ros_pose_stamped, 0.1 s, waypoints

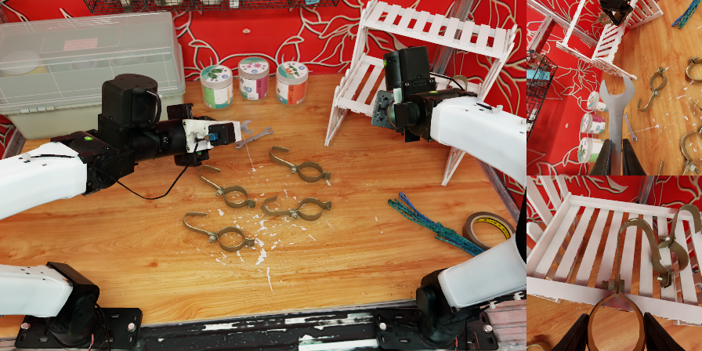R 375 -281 178, 75 -24 -62, -29 -96 2, 50. L 277 63 219, 58 -74 -34, -62 -12 -78, 10. Camera -254 -4 708, 65 -1 -76, 0 -100 1
right_pose: {position: {x: 0.3753, y: -0.2812, z: 0.1777}, orientation: {x: 0.890, y: -0.126, z: 0.432, w: 0.074}}
right_gripper: {position: 0.0500}
left_pose: {position: {x: 0.2771, y: 0.0632, z: 0.2189}, orientation: {x: -0.481, y: 0.663, z: -0.572, w: 0.020}}
left_gripper: {position: 0.0104}

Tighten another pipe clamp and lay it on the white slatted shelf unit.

right_pose: {position: {x: 0.4277, y: -0.3121, z: 0.1882}, orientation: {x: 0.858, y: -0.156, z: 0.479, w: 0.099}}
right_gripper: {position: 0.0074}
left_pose: {position: {x: 0.2772, y: 0.0624, z: 0.2192}, orientation: {x: -0.484, y: 0.661, z: -0.572, w: 0.020}}
left_gripper: {position: 0.0000}
